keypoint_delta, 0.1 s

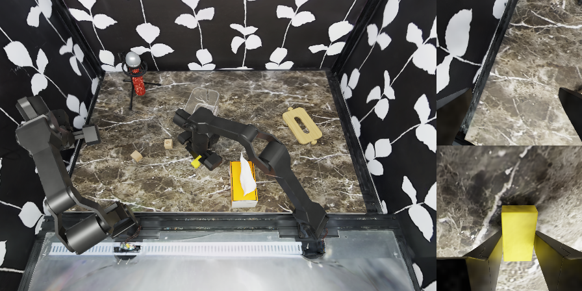R -89 839 405, -12 98 -13, 71 0 -71, 25. L -475 659 382, -28 87 41, 93 14 34, 86. Camera 859, -1 87 49, 100 1 0

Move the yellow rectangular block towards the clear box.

R501500500486499514514499486
